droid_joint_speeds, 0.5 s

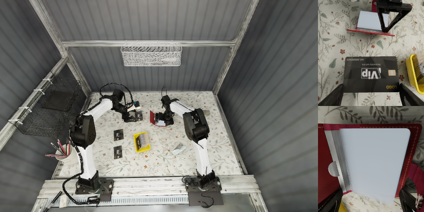R joints 22 127 97 -51 -19 23, 399 -83 31, -1 35 -94, 1 -94 -35, 85. L joints -13 119 95 -50 35 62, 420 107 109, 8 -62 -78, -99 -15 2, 84. Camera -124 -59 886, 63 -1 -78, -2 -100 -1

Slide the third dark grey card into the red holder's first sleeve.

[-0.15, -0.04, -0.15, 0.13, -0.27, -0.11, 0.32, 0.00, 0.00, 0.00, 0.00, 0.00, 0.00, 0.18]
